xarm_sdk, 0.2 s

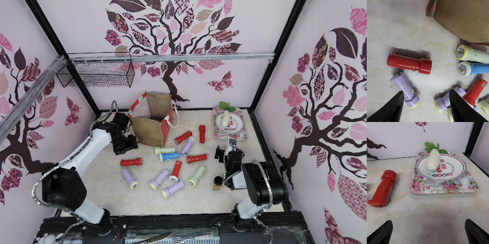R 360 -307 89, 94 -9 -34, -11 -99 -3, 93. L 326 216 161, 20 -9 -98, 28 -95 14, 63. Camera -128 -59 913, 64 0 -77, -2 -100 -1
right.set_servo_cartesian([360.0, -306.6, 88.8, -174.4, -70.3, -11.3])
right.set_gripper_position(850)
left.set_servo_cartesian([326.2, 216.4, 161.0, 171.6, -9.3, 17.7])
left.set_gripper_position(573)

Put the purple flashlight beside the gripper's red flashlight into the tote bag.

left.set_servo_cartesian([277.2, 248.9, 121.1, 175.7, -3.0, 38.0])
left.set_gripper_position(561)
